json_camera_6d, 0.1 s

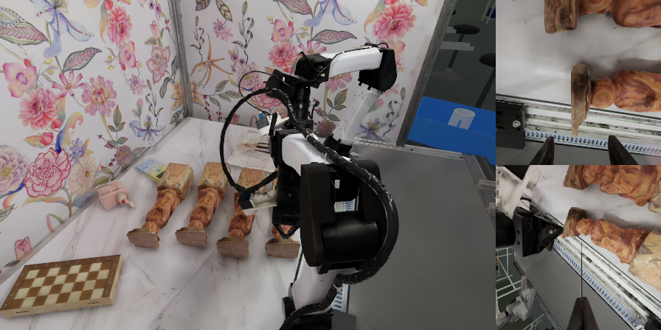R 130 -32 803, -9 100 -5, -7 4 100, 2. L 95 152 720, 2 81 58, 14 -58 80, 52. Camera 675, -1 -80 -59
{"right": {"position": [0.130, -0.032, 0.803], "rotation": [-0.994, -0.090, -0.068, -0.072, 0.040, 0.997], "gripper": 0.002}, "left": {"position": [0.095, 0.152, 0.720], "rotation": [-0.990, -0.068, 0.121, 0.138, -0.581, 0.802], "gripper": 0.052}}

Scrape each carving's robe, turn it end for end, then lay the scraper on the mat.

{"right": {"position": [0.129, -0.029, 0.804], "rotation": [-0.994, -0.083, -0.068, -0.071, 0.035, 0.997], "gripper": 0.000}, "left": {"position": [0.094, 0.152, 0.720], "rotation": [-0.990, -0.068, 0.121, 0.137, -0.581, 0.802], "gripper": 0.052}}
